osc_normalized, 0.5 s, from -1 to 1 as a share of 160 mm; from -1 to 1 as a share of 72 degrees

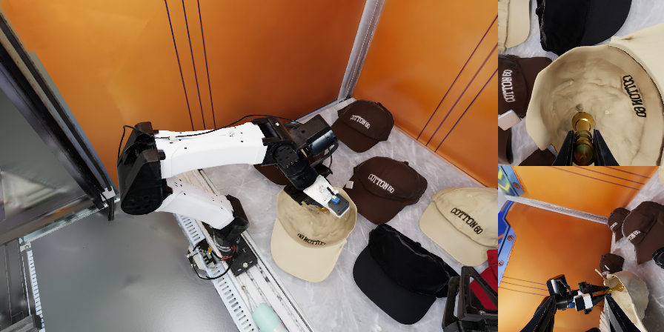R 220 -70 265, 64 76 4, 21 -12 -97, 45. L 219 206 137, 41 -39 -83, -91 -8 -41, 20. Camera -129 0 700, 35 54 -77, 83 -55 0

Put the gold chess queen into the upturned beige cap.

[0.000, 0.000, 0.000, 0.000, 0.000, 0.000, -0.01, 0.000, 0.074, -0.203, -0.005, -0.005, 0.003, 0.73]
